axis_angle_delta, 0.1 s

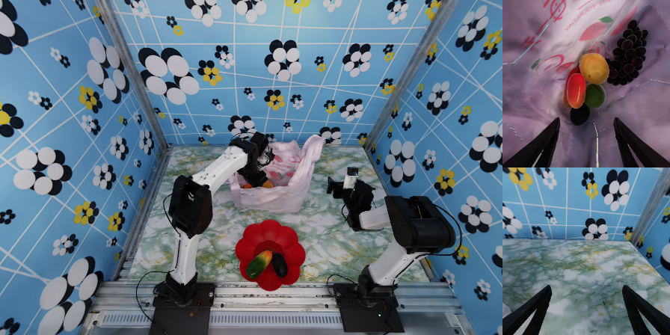R 423 -312 115, 97 -2 -24, -2 -100 2, 92. L 387 70 153, 22 -12 -97, -73 -68 -8, 72. Camera -136 78 842, 65 0 -76, 0 -100 0

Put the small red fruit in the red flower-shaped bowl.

right position: 0.0 0.0 0.0
left position: 0.8 0.6 -0.4; rotation: -0.27 -0.96 0.01 2.1; gripper: 7.2
